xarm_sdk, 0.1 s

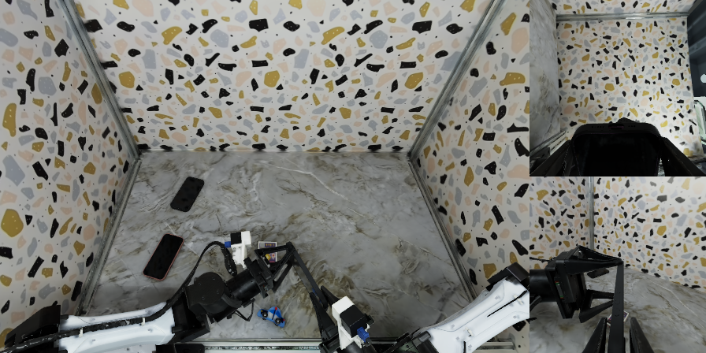R 59 -55 305, 88 48 1, 48 -87 10, 21. L 150 2 282, 53 -84 12, -8 8 99, 74. Camera -138 62 889, 65 -1 -76, 0 -100 1
right.set_servo_cartesian([58.5, -54.6, 304.8, 85.6, -84.5, 123.1])
right.set_gripper_position(191)
left.set_servo_cartesian([149.9, 2.3, 281.9, 83.3, -1.4, 32.7])
left.set_gripper_position(678)

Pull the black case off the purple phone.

right.set_servo_cartesian([59.1, -55.9, 304.8, 86.0, -84.9, 122.2])
right.set_gripper_position(200)
left.set_servo_cartesian([149.8, 1.5, 278.1, 84.2, -2.4, 32.7])
left.set_gripper_position(582)
